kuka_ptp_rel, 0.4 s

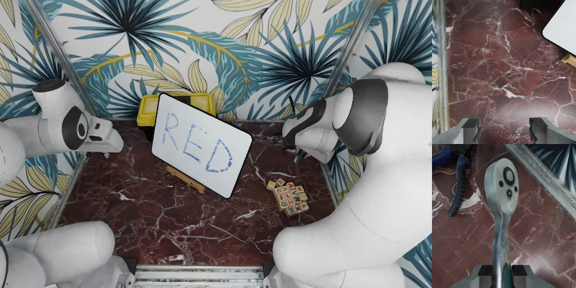R joints -16 13 2 -142 1 154 74, 464 -411 115, -1 2 -100, -68 -74 -1, 15. L joints 17 -33 -10 -163 -6 131 59, 329 354 263, 0 0 -100, 0 -100 0, 44. Camera -102 -45 882, 62 0 -79, 2 -100 2

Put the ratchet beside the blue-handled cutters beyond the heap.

R: PTP_REL {A1 0.14, A2 9.85, A3 -0.91, A4 5.68, A5 -0.25, A6 4.81, A7 0.34}
R: GRIP(0.0)
L: GRIP(43.5)
